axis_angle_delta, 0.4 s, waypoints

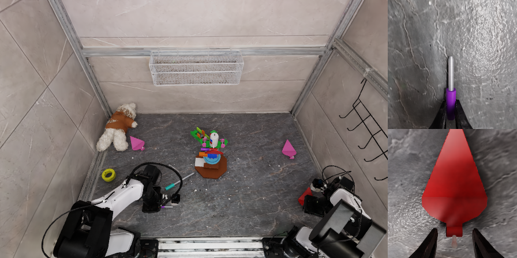R 141 -441 23, 13 -5 -99, -31 -95 0, 44. L 169 221 18, 0 -19 -98, -100 2 0, 10. Camera -122 67 897, 64 -1 -77, -1 -100 0

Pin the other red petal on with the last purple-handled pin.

right position: 0.2 0.0 -0.3; rotation: 0.18 -0.49 0.85 0.2; gripper: 4.5
left position: 0.1 0.0 0.1; rotation: -0.01 0.34 0.94 0.2; gripper: 0.0
